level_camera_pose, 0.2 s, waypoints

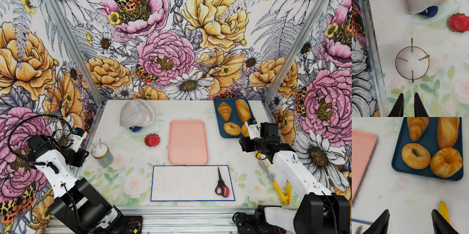R 346 746 472, -11 75 66, 99 0 17, 59. L -410 700 379, 15 81 57, 96 2 -27, 15. Camera 886, -1 76 65, 100 1 0
R586687368489575566599500517059 L397675345515581557596502473015

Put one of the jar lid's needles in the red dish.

R586687368489575566599500517060 L398674344516580558596501473016
